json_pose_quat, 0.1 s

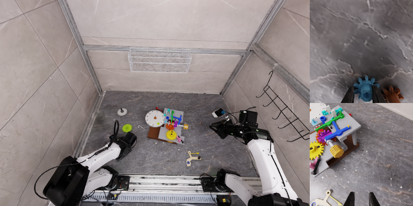R 259 -264 222, 59 45 -67, 61 -79 1, 20. L 166 279 20, 25 25 -94, 68 -73 -1, 24. Camera -119 83 849, 65 -1 -76, 1 -100 3
{"right": {"position": [0.259, -0.264, 0.222], "rotation": [0.128, -0.865, -0.298, -0.382], "gripper": 0.020}, "left": {"position": [0.166, 0.279, 0.020], "rotation": [0.071, -0.916, -0.361, -0.163], "gripper": 0.024}}

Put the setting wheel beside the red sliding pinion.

{"left": {"position": [0.167, 0.277, 0.022], "rotation": [0.066, -0.915, -0.365, -0.160]}}
